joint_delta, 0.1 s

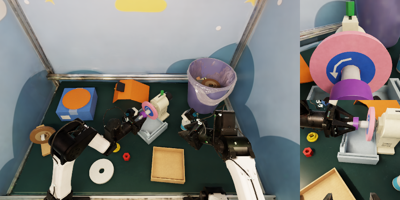R joints 0 51 56 -52 -38 -33, 233 -197 251, 53 62 -58, 76 -65 0, 37. L joints -35 120 44 72 10 0, 397 -13 114, 70 -71 -6, -71 -70 0, 43. Camera -133 -43 882, 64 -2 -76, 0 -100 2

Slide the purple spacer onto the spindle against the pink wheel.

R500500500500500500501 L499500496499495499457
